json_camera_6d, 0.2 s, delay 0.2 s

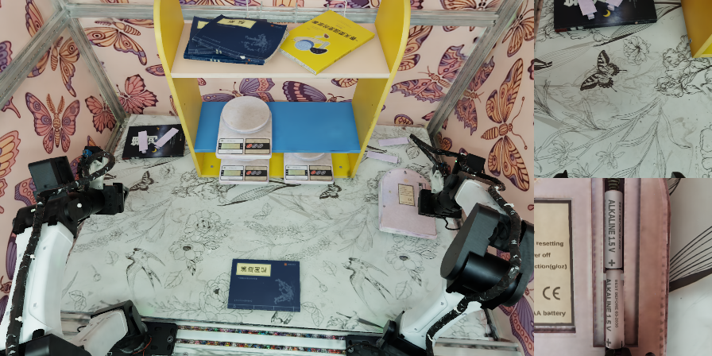R 457 90 901, 7 27 96, 98 15 -12, 3. L -374 33 768, 4 -16 99, 100 4 -4, 60. Camera 848, -1 -57 -82
{"right": {"position": [0.457, 0.090, 0.901], "rotation": [0.174, -0.953, 0.249, 0.982, 0.149, -0.116], "gripper": 0.003}, "left": {"position": [-0.374, 0.033, 0.768], "rotation": [0.031, -0.987, -0.160, 0.999, 0.038, -0.035], "gripper": 0.060}}

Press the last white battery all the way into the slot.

{"right": {"position": [0.457, 0.081, 0.897], "rotation": [0.166, -0.979, 0.120, 0.982, 0.153, -0.115], "gripper": 0.003}, "left": {"position": [-0.374, 0.033, 0.768], "rotation": [0.032, -0.987, -0.160, 0.999, 0.038, -0.035], "gripper": 0.060}}
